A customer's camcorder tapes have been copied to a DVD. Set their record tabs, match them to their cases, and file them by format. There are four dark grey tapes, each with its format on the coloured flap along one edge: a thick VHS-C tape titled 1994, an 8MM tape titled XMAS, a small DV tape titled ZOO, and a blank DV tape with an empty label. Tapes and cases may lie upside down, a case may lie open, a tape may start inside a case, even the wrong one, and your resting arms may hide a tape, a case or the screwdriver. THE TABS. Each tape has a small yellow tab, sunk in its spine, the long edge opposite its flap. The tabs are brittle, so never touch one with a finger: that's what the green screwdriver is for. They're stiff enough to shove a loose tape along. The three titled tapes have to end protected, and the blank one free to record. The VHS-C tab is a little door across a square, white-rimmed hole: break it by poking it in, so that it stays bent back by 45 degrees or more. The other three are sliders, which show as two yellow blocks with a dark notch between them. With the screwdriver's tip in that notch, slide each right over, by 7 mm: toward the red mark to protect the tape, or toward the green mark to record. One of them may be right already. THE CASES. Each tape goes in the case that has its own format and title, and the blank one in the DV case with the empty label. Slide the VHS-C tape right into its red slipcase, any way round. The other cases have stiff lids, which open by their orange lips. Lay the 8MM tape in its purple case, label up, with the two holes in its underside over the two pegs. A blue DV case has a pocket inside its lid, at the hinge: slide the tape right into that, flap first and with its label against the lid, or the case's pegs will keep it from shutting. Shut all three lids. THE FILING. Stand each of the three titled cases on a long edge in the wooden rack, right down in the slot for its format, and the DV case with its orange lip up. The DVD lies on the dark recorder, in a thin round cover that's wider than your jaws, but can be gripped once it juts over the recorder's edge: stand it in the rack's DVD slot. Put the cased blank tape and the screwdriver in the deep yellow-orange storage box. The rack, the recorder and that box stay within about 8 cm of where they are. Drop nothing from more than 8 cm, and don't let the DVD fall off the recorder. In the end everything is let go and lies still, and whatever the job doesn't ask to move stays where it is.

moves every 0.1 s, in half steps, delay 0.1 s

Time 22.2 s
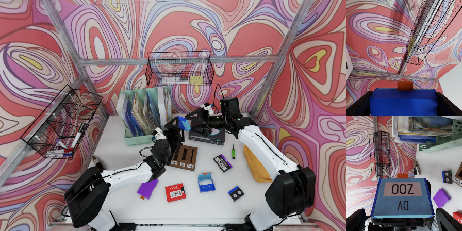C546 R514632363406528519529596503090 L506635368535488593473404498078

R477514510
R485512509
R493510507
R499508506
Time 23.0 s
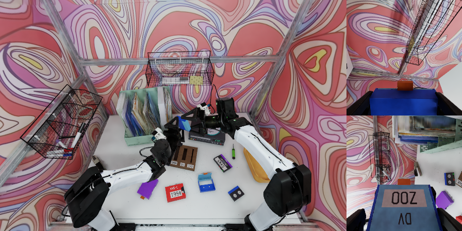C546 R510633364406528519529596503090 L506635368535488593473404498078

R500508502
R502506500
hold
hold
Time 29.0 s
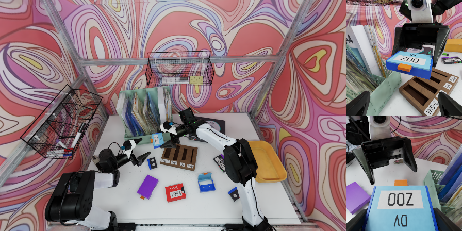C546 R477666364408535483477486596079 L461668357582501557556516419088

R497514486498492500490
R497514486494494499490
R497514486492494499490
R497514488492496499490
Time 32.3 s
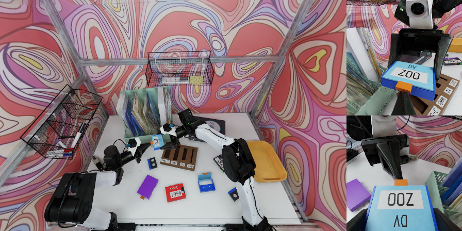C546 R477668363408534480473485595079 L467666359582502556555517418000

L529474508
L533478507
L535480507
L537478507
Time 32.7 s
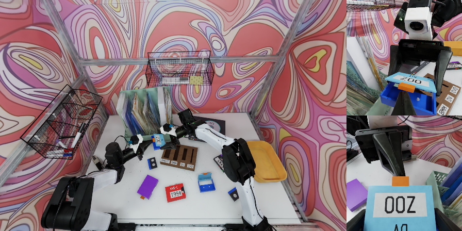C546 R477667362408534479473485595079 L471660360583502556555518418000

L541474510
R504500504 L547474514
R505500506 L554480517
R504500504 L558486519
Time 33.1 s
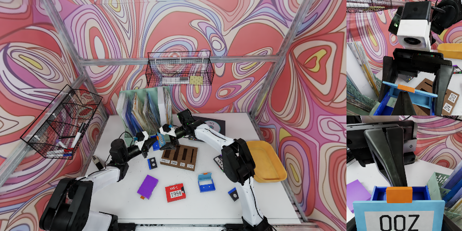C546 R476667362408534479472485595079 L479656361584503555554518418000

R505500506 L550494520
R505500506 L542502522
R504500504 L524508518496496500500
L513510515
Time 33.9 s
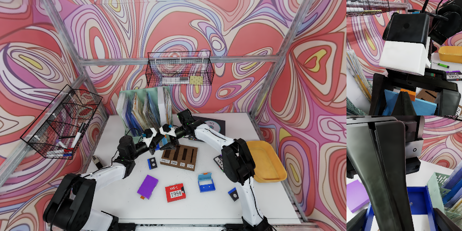C546 R476667362408534479472485595079 L485654363583502556555518418000

L445506465
L436506451
L462504459
L487508471496506502500
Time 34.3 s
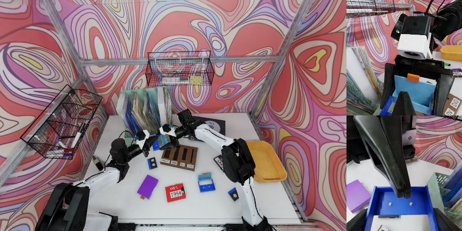C546 R476667362408534479472485595079 L476653359581501559557519420000

L503514484494506503500
L503518488494504503500
L501512490
L501510490
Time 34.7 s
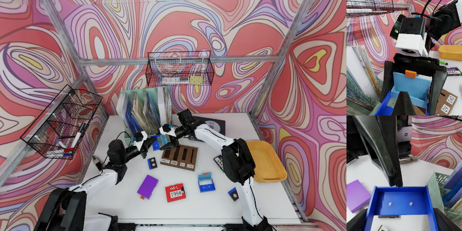C546 R476667362408534479472485595079 L476654358582503557556518419000

L501508492
L501506494
L500502496
hold
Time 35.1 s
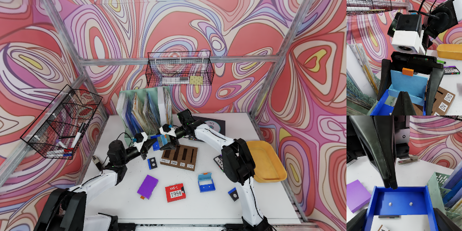C546 R476667362408534479472485595079 L476655357582504556555517418000

hold
hold
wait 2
L491494511492490501500
L484488521486482503500
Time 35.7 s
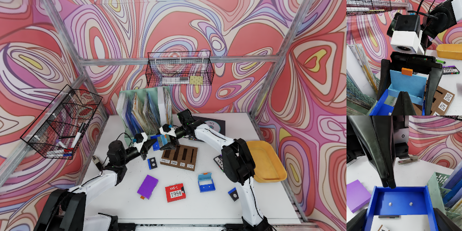C546 R476667362408534479472485595079 L476655357583504556555517418000

L466476527477468508500
L455464534469458511500
R478516502498504496490 L440464521463452515500
R456534502497506492490 L430480508456448520500
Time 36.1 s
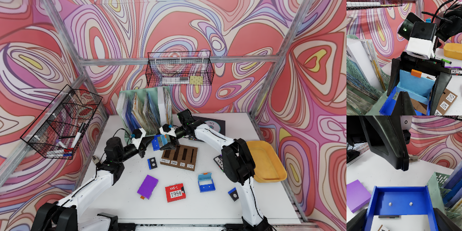C546 R476668362408534479473485595079 L471648359573512568566512426000

R424560505495512488490 L422502483450448524500
R394586501493516485490 L417512467448448527500
R377604499489522485490 L422520457452456526500
R374606501489526487490 L430522454460462524500
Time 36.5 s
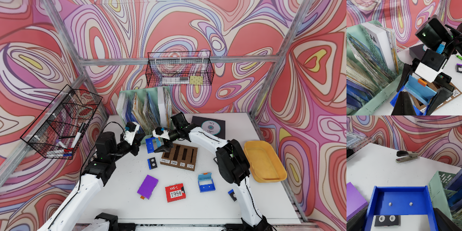C546 R463677360410540482475489596079 L460643355553532578581507442000

R376594503489532493490 L451526468470474519500
R376582505492534497490 L470524483479484512500
R375576497492538503490 L486512497489492507500
R375572489491538507490 L492498503496494504500
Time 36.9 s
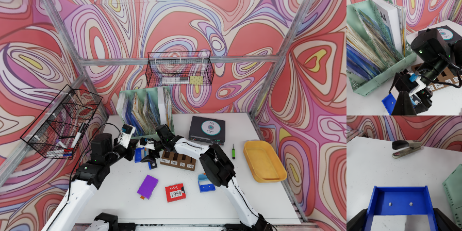C546 R445692355411545489486496599079 L455647350543546577586506449000

R399562491493534509490 L495488506
R421550497493530511490 L497484508
R455540514497524512490 L499484508
R474534522501516512490 L499492506
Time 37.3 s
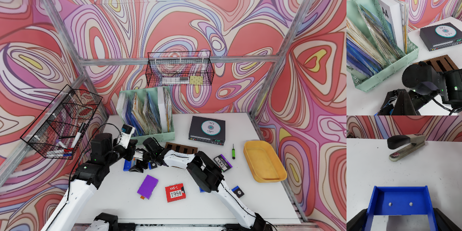C546 R433702349411545496496501600079 L454647350541547578587506451000

R486532527503512510490 L500496504
R492536521503508508490
R494528519503506506490
R495520516503506506490
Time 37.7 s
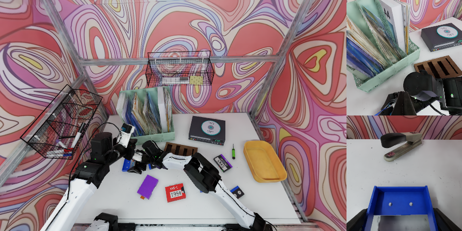C546 R431706350410543499500501600079 L454646351540547579587507451000

R495514514503506506490
R495512514502506504490
R497516512500504504490
R497516512
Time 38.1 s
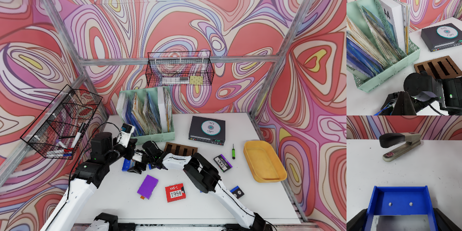C546 R430706351409542500500500600079 L454646351540547579587507451000

R499516510
R499508510
R499498508
R497490506
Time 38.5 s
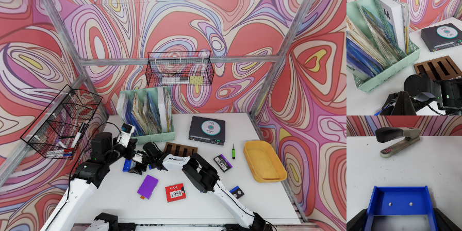C546 R431709352409542501501501600079 L454646351540547579587507451000

R498492502
R498496500
hold
hold
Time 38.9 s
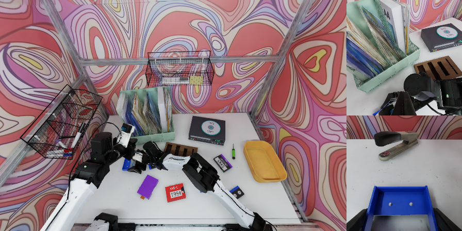C546 R430707353409540502502500600079 L454646351540546579587507451000

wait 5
R502504498
R502504498
R502504498
R502502498
hold
hold
hold
hold
R500500498502500500514 L500500498500502500540
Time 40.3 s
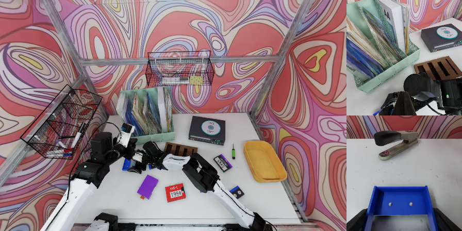C546 R430708352409541501502501600079 L454646351540546579587507451000

R500500498502500500512 L500500498500502500540
R500500498500500500511 L500500498500500500540
L500500498500500500540
L498500500500500500540
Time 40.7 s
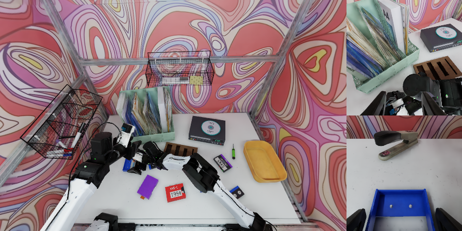C546 R430708352409541501502501600089 L454646351541546579587507451066

L498500500500500500523
L500500500500500500507
hold
hold
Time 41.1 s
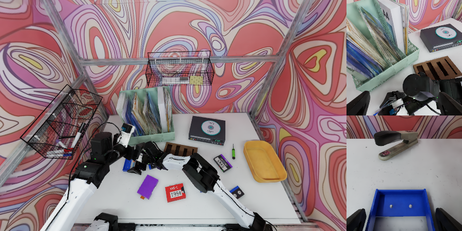C546 R430708352409541501502501600089 L454646351541546578587507450088

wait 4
R514488505
R527472508502502500500
R543446506
R549408512504502504500
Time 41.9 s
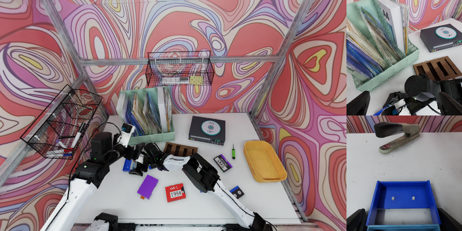C546 R433710351410543501502502600089 L454646351541546578587507450088

R554390517505502506500
R554386517505502506500
R558394521504504504500
R564406523502508500500
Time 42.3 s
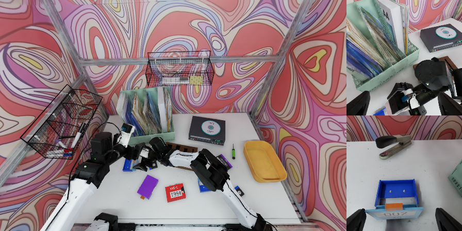C546 R441698354409542505506501600089 L454646351541546578587507450088

R581406535502516496500
R598400544501522494500
R615392550503528492500 L509532491486500501500
R625390549503532492500 L521562482470502503500
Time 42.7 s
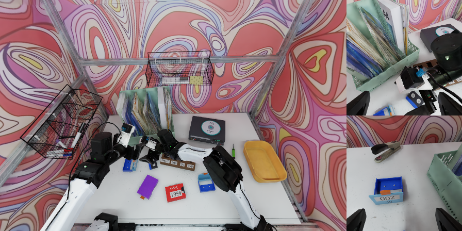C546 R456682361411544515517500599089 L454646351541546578587507450088

R634398539503534490500 L529610463448500507500
R639412528501534488500 L531648445429498510500
R644424516501534486500 L521664424419494517500
R647432507501536486500 L512672407414490524500
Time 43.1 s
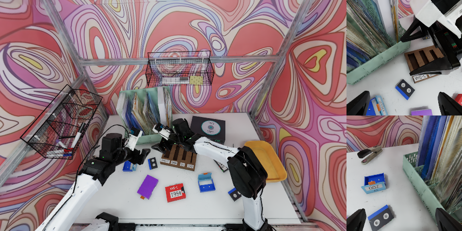C546 R475668367416545530532497595089 L461658347542562566584499446088

R652440495499536486500 L494670386413488534500
R653444487499538486500 L483668371413486542500
R655452476499538486500 L461654357414486552500
R656460468497538486500 L447640348417486559500
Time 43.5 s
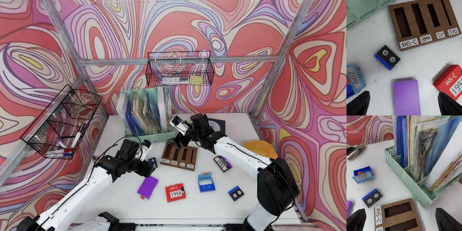C546 R498657368426549546550494586089 L465679333532587537585490449088

R655472458497538484500 L436610361429488558500
R652482451495538484500 L431586374441488557500
R628494449495534484500 L438554409459490542500
R606502453495528486500 L450534438473490531500
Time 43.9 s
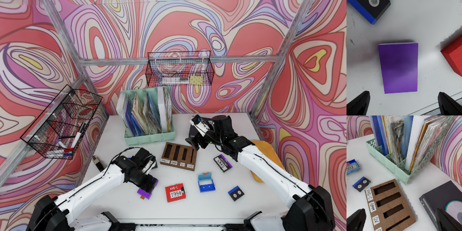C546 R523650362440551561566490574089 L461693316510599509588495452088

R563508468493518491500 L458522457482492520500
R535514483493510493500 L465520467485494517500
R513512493494504495500 L469518467485494515500
R510510495496502496500 L469518469485496515500
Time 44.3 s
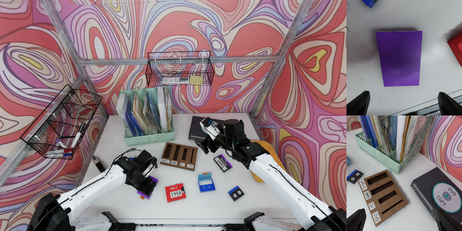C546 R532650357447554565572488568089 L459694314505600505589498454088

R508506495 L473516472487496513500
R506504497 L482510481491498509500
R506504497 L491506489496498504500
R506500497 L498502496
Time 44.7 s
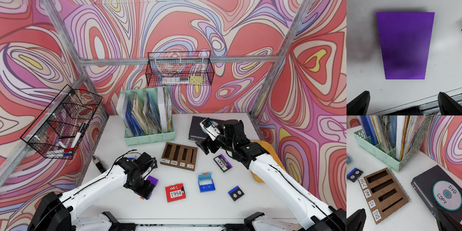C546 R533650357448556565573488568089 L456696310499600500589500455088

hold
hold
R500496498
R500496500
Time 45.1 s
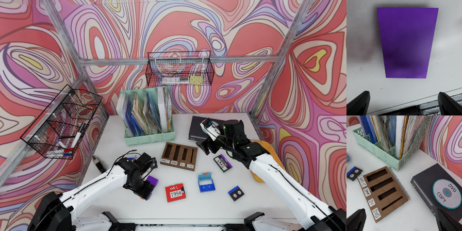C546 R533651357449556565573488568089 L456696310499600499590501456088

R500496500
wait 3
L504518504
L508540505
L508554505
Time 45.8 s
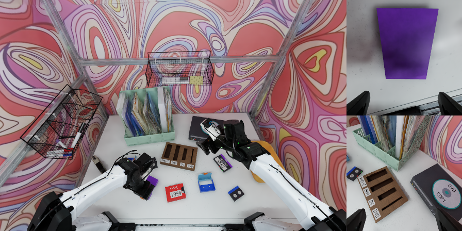C546 R533651357449556565573488568089 L456697310499600499590501456088

L511558507
L511548509
L511538511
L511522511
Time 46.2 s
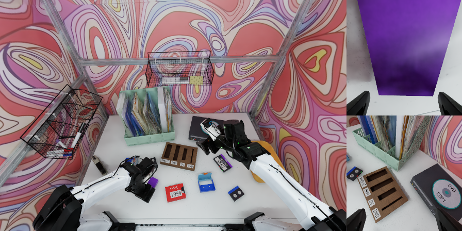C546 R533651357449556565573488568089 L456707309498600498590501456088

L511510509
L509504507
L504504504
L502504502
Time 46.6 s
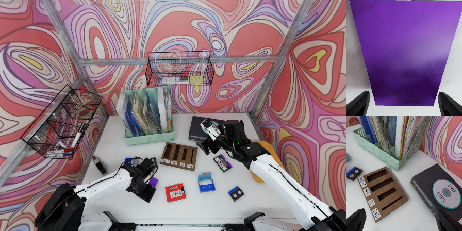C546 R533651357449556565573488568089 L457708310499600500590501456088

L502504500
hold
hold
hold
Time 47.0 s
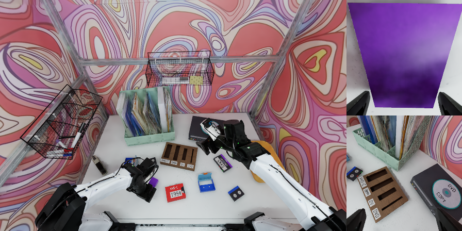C546 R533651357449556565573488568089 L457708311499600500590501456088

hold
L500500500498502500460
L500500500498502500460
L500500500498502500460
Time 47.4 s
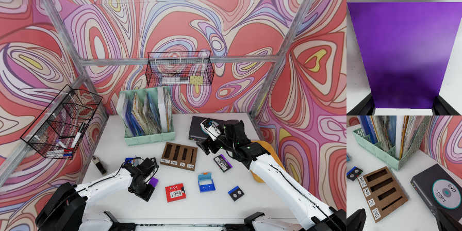C546 R533651357449556565573488568089 L457708311499600500590501456069

L500500500498500500460
L500500500498500500460
hold
hold
hold
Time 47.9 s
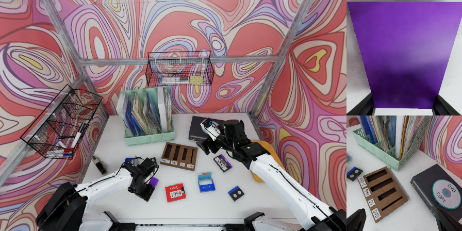C546 R533650357449556565573488568089 L457708311499600500590501456069

hold
hold
L500484498
L500468498
L513448507501504486490
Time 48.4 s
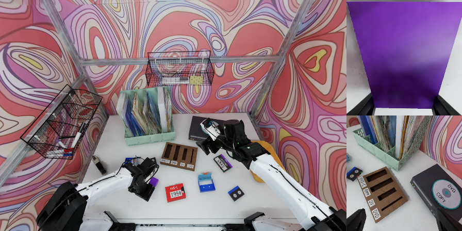C546 R533650357449556565573488568089 L457708311498600499590501456069

L528432520505506469490
R470498505505488508500 L548416540515514442490
R441496509509476515500 L563406553522522426490
R400494509516456527500 L568394562535534417490
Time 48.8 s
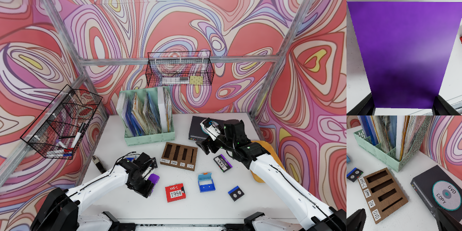C546 R532649357446554565572488569089 L459700313512599499588489454069

R372498507521440534500 L574382568546542412490
R356498488526426540500 L568368570563548414490
R355488472532420543500 L563358573575552417490
R367480447538414545500 L555364574586558426490
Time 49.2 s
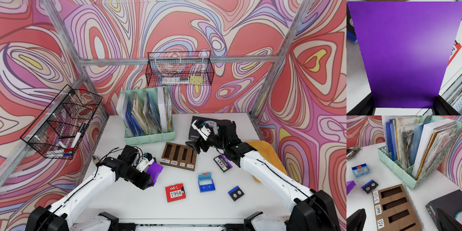C546 R516651359424539552554492584089 L465688321548587509573466440069

R379476430542412545500 L547374574593560436490
R402484410544412540500 L540400573600564447490
R419492399545412536500 L536420571606566455490
R443498403541424529500 L528446564607564465490
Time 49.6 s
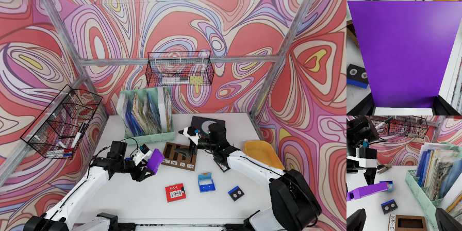C546 R499651350403515521519485597089 L469676331574564522546475415069

R462502409534436523500 L521462556610560470490
R478502436523458516500 L514462545602552475490
R486504459515474509500 L511460535592544478490
R490508481506486503500 L510456523571532482490
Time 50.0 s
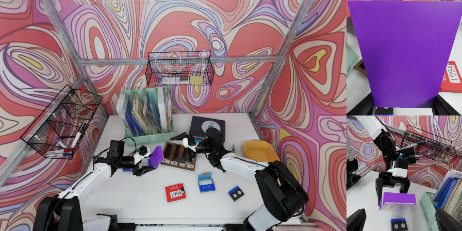C546 R494649339400501493493467594089 L470677340587544523520512403069

R491516489500492500500 L509458511549520486490
R492522495494494497500 L508462503533514487490
R490526497492496497500 L506468501523510490490
R492524499492498495500 L504472500517506490490
